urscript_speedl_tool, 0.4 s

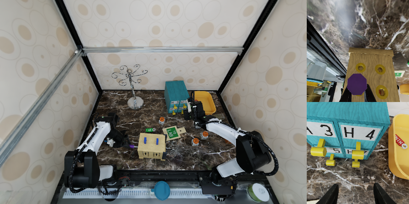R 252 745 538, -8 65 75, 99 -5 16, 51. L -147 763 299, 51 85 -14, 9 10 99, 17. Camera 883, 0 76 65, 100 -1 0

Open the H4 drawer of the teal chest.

speedl(in_tool([-0.018, -0.008, 0.032, 0.00, -0.04, 0.01]), a=5) # right
rq_move(115) # right
speedl(in_tool([0.000, 0.000, 0.000, 0.00, 0.00, 0.00]), a=5) # left
rq_move(255) # left
